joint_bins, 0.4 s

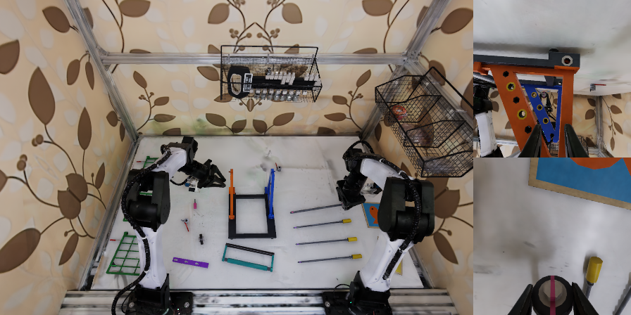R joints -7 111 78 -60 4 75, 336 -353 45, -7 -6 -100, -99 -13 7, 37. L joints -8 121 93 -57 50 -102, 395 121 108, -5 -77 -64, 100 0 -8, 22. Camera -130 63 898, 63 0 -77, 0 -100 0

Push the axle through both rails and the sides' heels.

142 197 230 73 120 165 0 119 94 94 96 124 134 54
